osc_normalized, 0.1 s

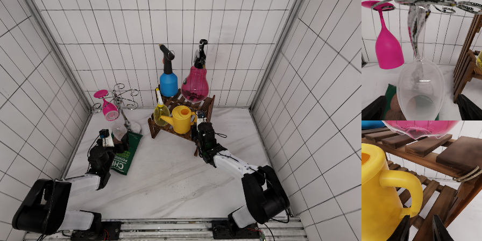R 437 -158 201, 95 10 -30, 12 -99 3, 31. L 390 253 172, 99 -9 -9, -8 -99 9, 92. Camera -126 -59 887, 65 -1 -76, -1 -100 0

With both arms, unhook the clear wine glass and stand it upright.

[-0.106, 0.045, 0.035, 0.021, -0.047, 0.079, 0.14, 0.033, -0.003, -0.010, 0.001, 0.008, -0.001, -1.00]
